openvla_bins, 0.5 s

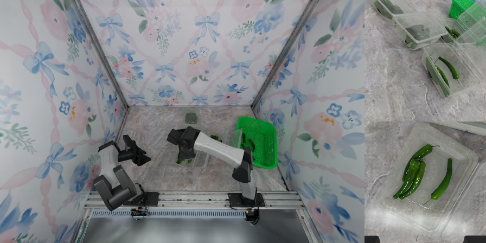R 27 217 755, -1 42 91, 99 -13 7, 26. L -215 212 801, 80 -9 60, 59 31 -74, 74. Camera 886, -1 -62 -78

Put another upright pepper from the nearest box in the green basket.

130 133 167 107 172 167 100 128 128 128 128 128 128 255
